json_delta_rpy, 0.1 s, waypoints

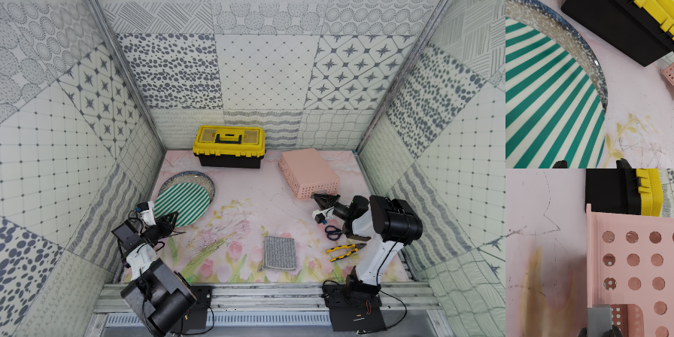R 375 -237 76, 69 71 -16, 22 0 98, 14. L 263 372 120, 86 -35 -36, -6 -79 61, 28. Camera -117 60 882, 63 -1 -77, -1 -100 1

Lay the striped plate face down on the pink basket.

{"right": {"position": {"x": 19.8, "y": -24.1, "z": -12.0}, "rotation": {"roll": -1.6, "pitch": -2.2, "yaw": -6.1}, "grip": 0.00}, "left": {"position": {"x": -19.8, "y": 30.1, "z": -20.0}, "rotation": {"roll": -33.7, "pitch": 13.4, "yaw": 18.2}, "grip": 0.32}}
